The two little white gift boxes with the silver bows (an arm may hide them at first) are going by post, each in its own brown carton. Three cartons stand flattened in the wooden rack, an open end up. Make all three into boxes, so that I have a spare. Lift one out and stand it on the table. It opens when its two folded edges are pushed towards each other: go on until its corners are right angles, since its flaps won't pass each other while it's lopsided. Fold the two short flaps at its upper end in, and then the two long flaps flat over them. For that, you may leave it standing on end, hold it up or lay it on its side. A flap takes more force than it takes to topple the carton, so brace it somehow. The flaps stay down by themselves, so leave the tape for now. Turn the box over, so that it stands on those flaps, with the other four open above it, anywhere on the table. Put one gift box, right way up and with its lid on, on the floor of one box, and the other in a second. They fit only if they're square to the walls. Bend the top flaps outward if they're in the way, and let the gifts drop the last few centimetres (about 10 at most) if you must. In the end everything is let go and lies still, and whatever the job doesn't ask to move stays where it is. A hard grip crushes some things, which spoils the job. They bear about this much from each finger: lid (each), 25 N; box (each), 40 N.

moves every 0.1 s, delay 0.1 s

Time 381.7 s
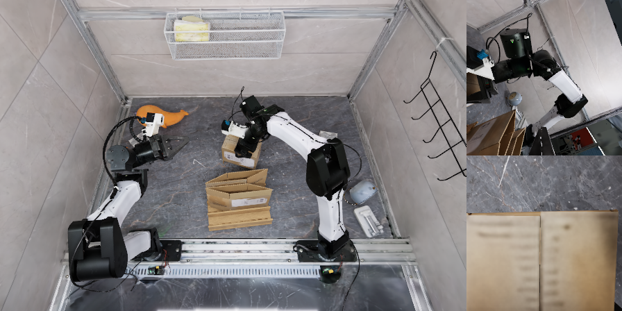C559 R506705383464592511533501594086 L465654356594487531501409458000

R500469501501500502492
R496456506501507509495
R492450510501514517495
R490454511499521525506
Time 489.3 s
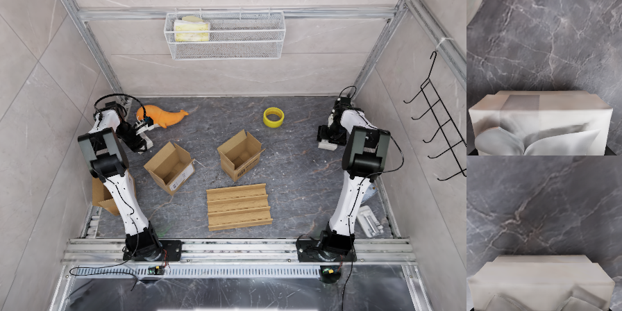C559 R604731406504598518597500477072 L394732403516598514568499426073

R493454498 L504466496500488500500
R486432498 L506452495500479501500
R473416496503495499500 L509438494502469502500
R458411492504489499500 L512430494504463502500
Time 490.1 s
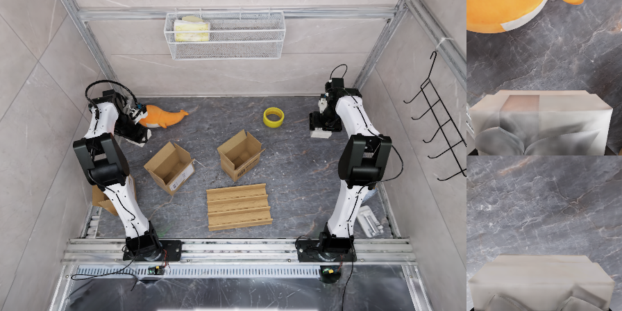C559 R581702402500598521600500502072 L400709397508598517595498469073

R426469470498461500500 L517455483501454501500
R426467470499460500500 L516455482502454501500
R426465472500461500500 L515454483503454502500
R425462474502461501500 L514454482503453502500
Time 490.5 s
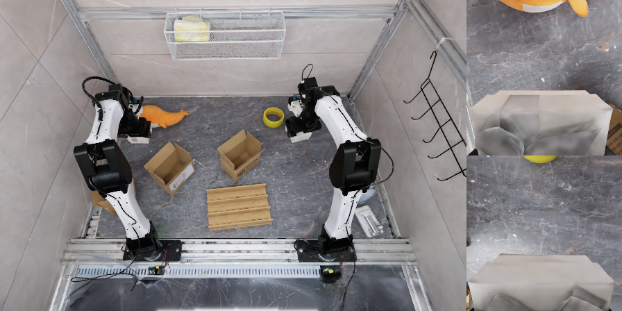C559 R556696393493599515592501540072 L407700391500599516600498509073

R427466475503469501500 L517457480504455503500
R428475473501476501500 L519457478505456503500
R431488473500485500500 L524465474506461504500
R432497475499492500500 L527474470506466503500
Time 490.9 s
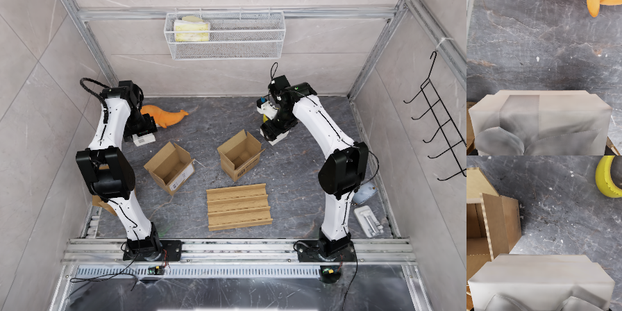C559 R530687385486598516576500566072 L416692385493599513589500545073

R437505479 L527485467505472503500
R441507483498502498500 L525491469504475503500
R455503489499504498500 L523493473505478503500
R468500493500504498500 L523493476505479503500
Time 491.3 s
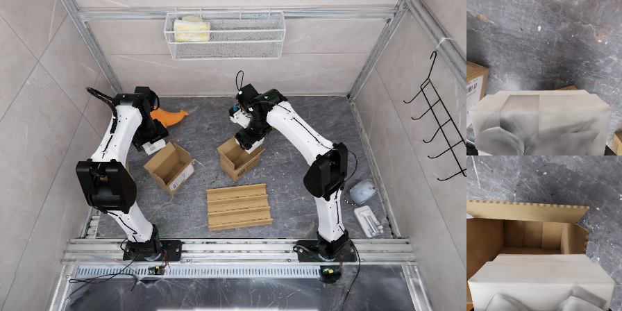C559 R511690379485598513572502569072 L425692374490599510579502561073

R487498497501504498500 L523493476506480503500
R497497499501504498500 L524493476506480503500
R502498502501503498500 L519492479506482503500
R502498502 L515491484507483503500
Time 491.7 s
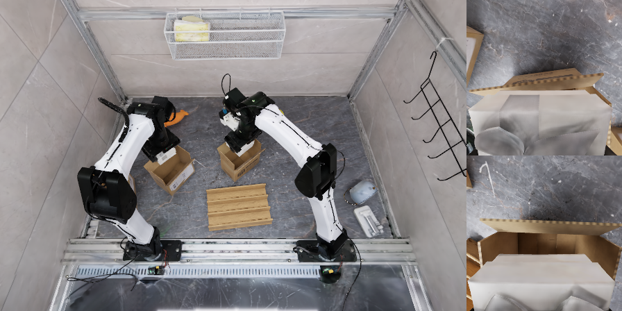C559 R504690377485598513574502567072 L437693365487599508569503572073

R502498502 L505490491506487503500
R502498502 L498490496505490503500
R502497502 L494489500505493503500
R501498502 L494489500505495503500
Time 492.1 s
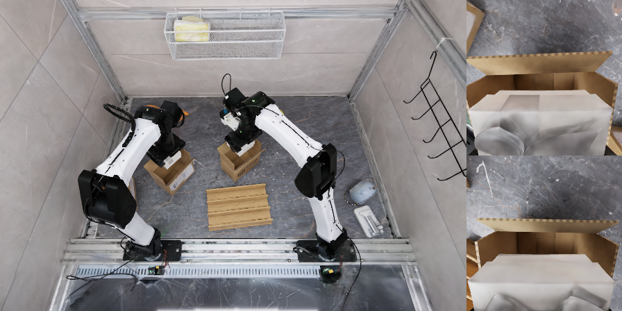C559 R505690377486598514574501567072 L440694362486599509562502578073

L494490500505497503500
L494490500504498503500
L495491500504498503500
L497494500502499502500
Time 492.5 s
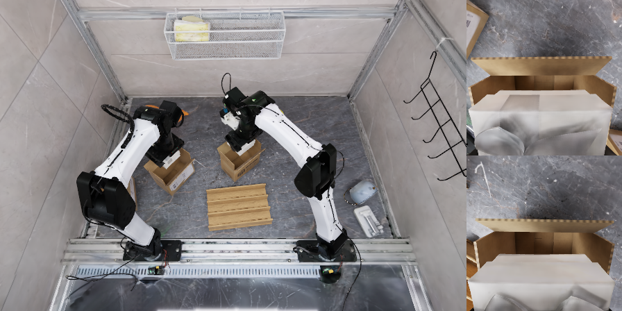C559 R505690377487598514575500567072 L438692362484598511560501580073

L499496501
L500497502
L501498502
L502498502
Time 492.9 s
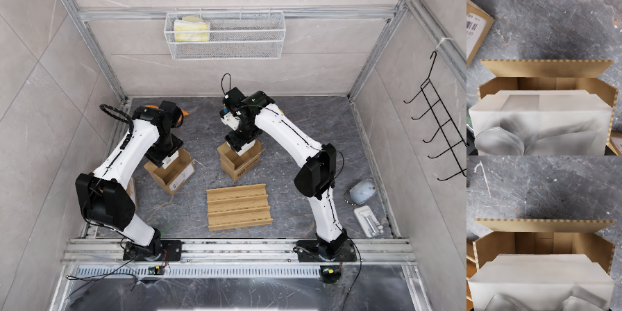C559 R505690377487598514575500567072 L438692362482598511560502580073

L502498502
L501498502
L501499502
hold
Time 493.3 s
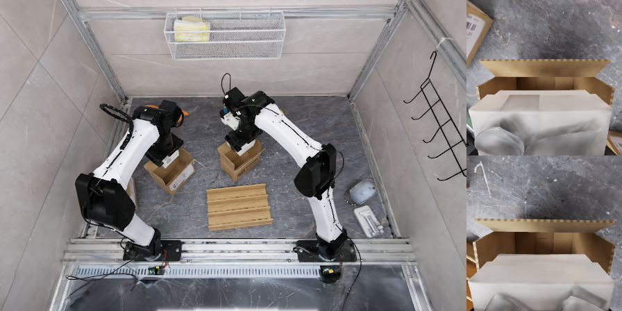C559 R505690377487598514575500567072 L438691362482598512560501580073

hold
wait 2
R500507500 L502508499
R500514500 L503515498
R500522500500501500500 L505523497
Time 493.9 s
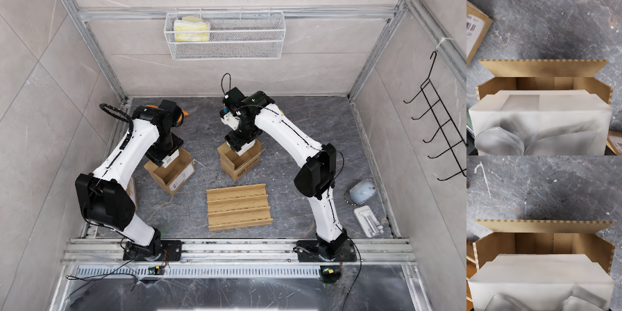C559 R505692377488598514575500567072 L438692362483598512560501580073

R501522500 L505528496
R499517502503501502500 L504527498
R499512502504501503500 L502525500
R498508502504501504500 L502523502503499499500
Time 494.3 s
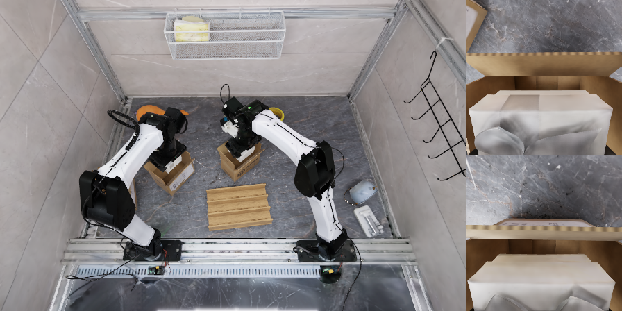C559 R506703377491599510575500567072 L439700361482598509560503580073

R499505503505501504500 L501522502503500499500
R498505503505501504500 L501523502503500499500
R498507502504501504500 L501523502
R499508502504501504500 L501523502
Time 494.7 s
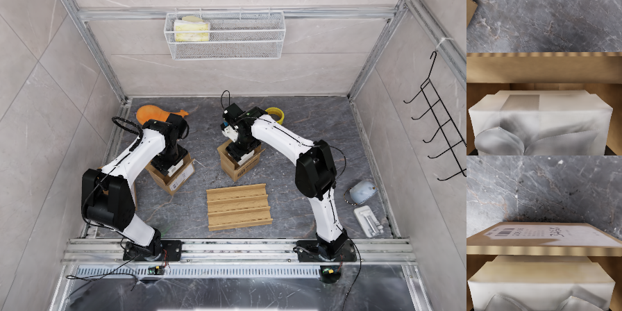C559 R505709377490599511575500567072 L439707361482598510560503580073

R499509501504501503500 L501523502
R499507501503501503500 L501523501
R498503502504501504500 L501522501
R498498502504501503500 L500516501
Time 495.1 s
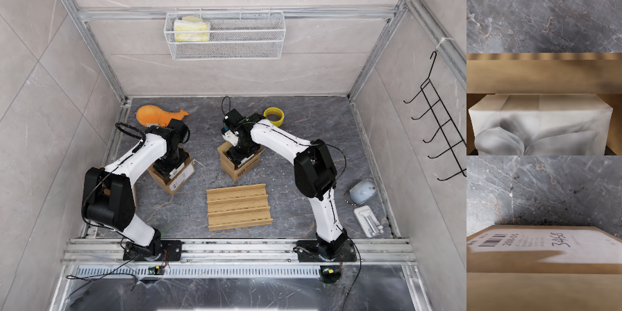C559 R505715377490599512575500567072 L440712361483598512560501580073

R499495500503501503500 L500511500
R501492499502501502514 L500509499499500500514
R502492498502501502514 L499509498499500500514
R502492497501501502508 L499509496498500501508
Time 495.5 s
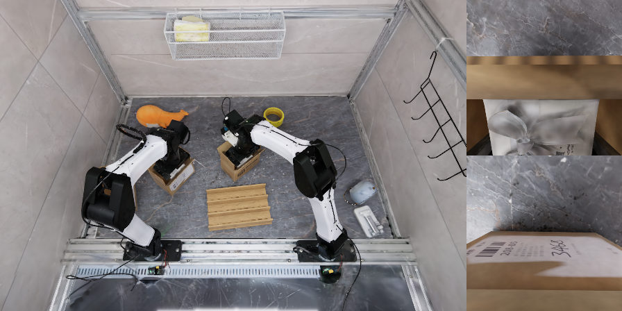C559 R505716378488598513575500567085 L440713362483598513560499580086

R502492497 L499509496
R501492498 L499508496
R501495499 L499506497
L499505498
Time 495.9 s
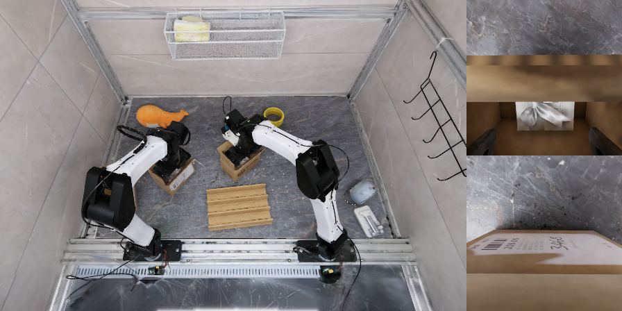C559 R505714377487598515575500566085 L440714361483598513560500580086

R501502499 L500502499
R501493499 L500492500
R500484500 L500482500
R500467500 L500466500
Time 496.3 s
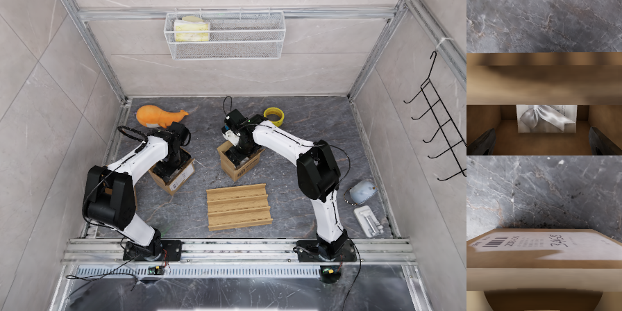C559 R506713377488598514575500566085 L440714361483598511560502580086

R499453502 L500452502
R500446500 L500443500
R503447496 L498442495
R516456493497500497500 L488447491
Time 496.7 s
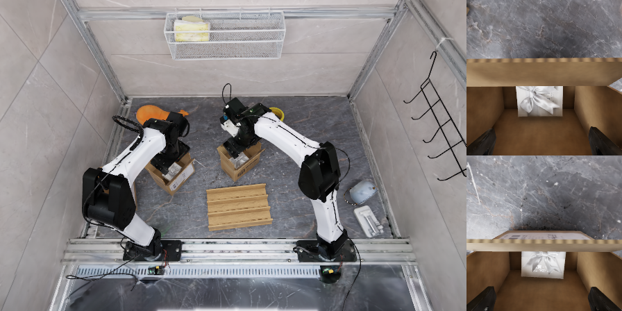C559 R503695379483597519575500566085 L441700364483598514560499580086

R526466492495500495500 L478452489
R531485492493500494500 L474464488
R530489494495500495500 L474472489
R519494495496498497500 L485481490
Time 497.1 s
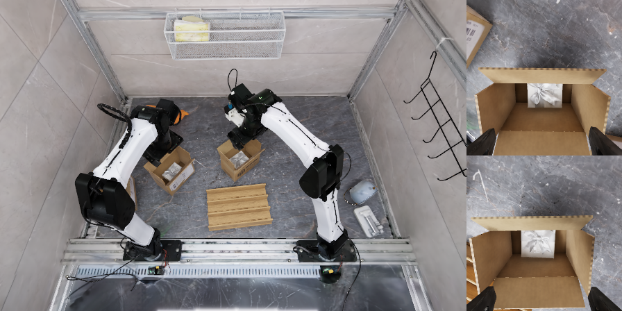C559 R510686379486598516577500564085 L434690363482598512559501581086

R509495495498497498500 L493485492
R503496495499497499500 L498486495502502498500
R501496497 L499486497503502498500
R501496498 L499486498503501498500
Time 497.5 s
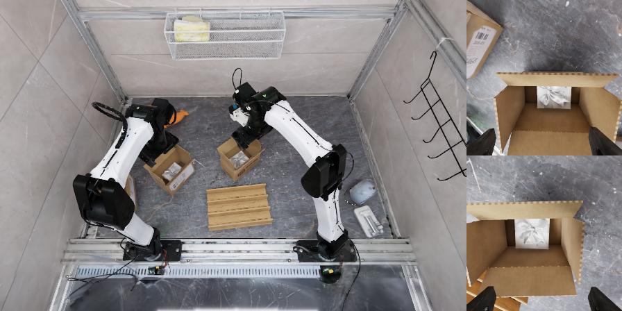C559 R512686378488598515577500564085 L433690362481598510560504580086

R500496498 L499487498503501498500
R500496499 L499489498502501498500
R499496499 L500493498
R499497500 L501498499
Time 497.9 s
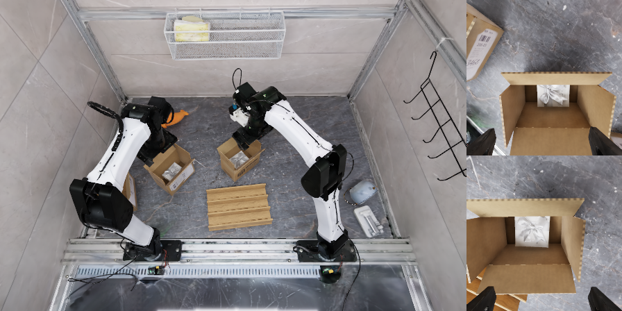C559 R513686377488598514576500565085 L432687361482598512560501580086

hold
hold
hold
hold
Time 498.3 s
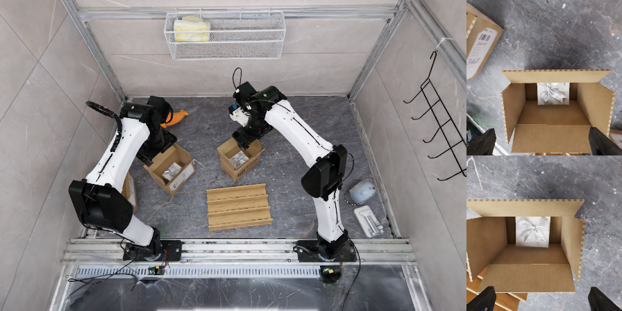C559 R513685377488598514576500566085 L433686361483598512561501579086

hold
hold
hold
hold
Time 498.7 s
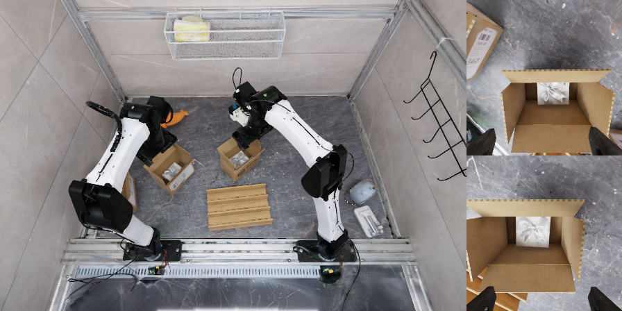C559 R513685377488598514576500566085 L433686361483598512561501579086

hold
hold
hold
hold
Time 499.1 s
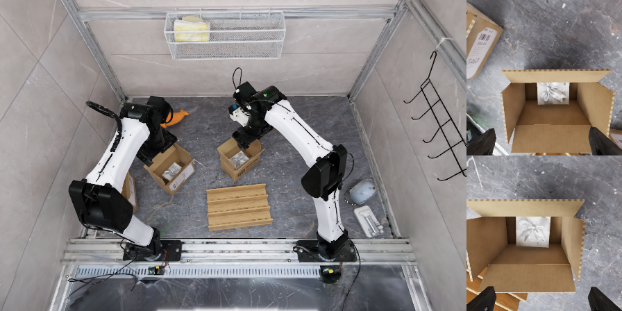C559 R513685377488598514576500566085 L433686361483598512561501579086

hold
hold
hold
hold
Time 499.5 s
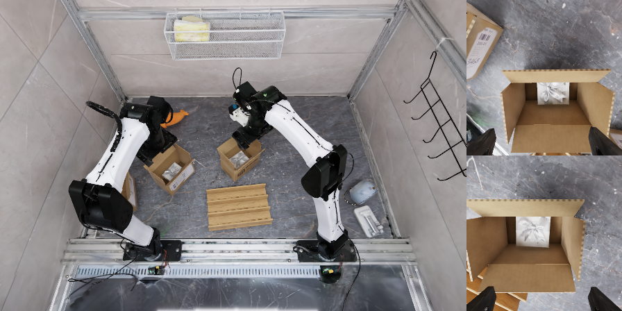C559 R513685377488598514576500566085 L433686361483598512561501579086

done
